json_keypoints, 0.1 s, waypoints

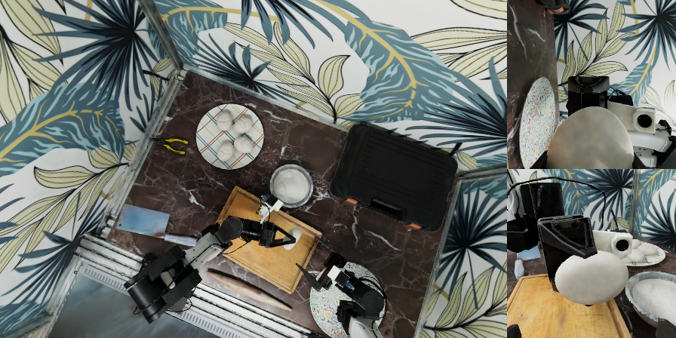R 277 -67 149, 23 97 0, 97 -23 0, 91. L 292 3 152, 21 -98 0, 0 0 100, 53. Camera 331 141 909, 14 6 -99, 42 -91 0
{"right": {"points": [249.7, -183.7, 149.5, 223.2, -54.1, 149.0, 331.3, -79.6, 149.2]}, "left": {"points": [266.8, 120.7, 151.1, 291.8, 3.5, 187.8, 291.9, 3.3, 115.2]}}

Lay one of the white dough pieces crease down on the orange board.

{"right": {"points": [257.1, -161.6, 153.4, 230.6, -32.1, 152.5, 338.7, -57.6, 152.4]}, "left": {"points": [266.7, 120.7, 151.6, 292.4, 3.4, 182.2, 292.0, 3.5, 120.5]}}
